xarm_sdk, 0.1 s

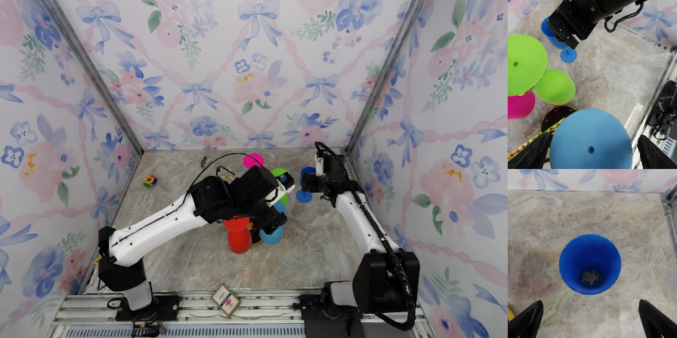R 392 -292 202, 69 3 -73, 4 -100 0, 92. L 206 -114 316, 34 -56 -76, -86 -51 0, 86. Camera -107 -59 879, 64 1 -77, -1 -100 -1
right.set_servo_cartesian([392.1, -292.3, 202.2, -179.7, -43.3, 2.1])
right.set_gripper_position(845)
left.set_servo_cartesian([206.2, -114.5, 315.6, -179.7, -40.6, -59.4])
left.set_gripper_position(790)

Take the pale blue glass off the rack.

right.set_servo_cartesian([391.9, -292.3, 208.6, -179.8, -44.3, 2.2])
right.set_gripper_position(850)
left.set_gripper_position(786)
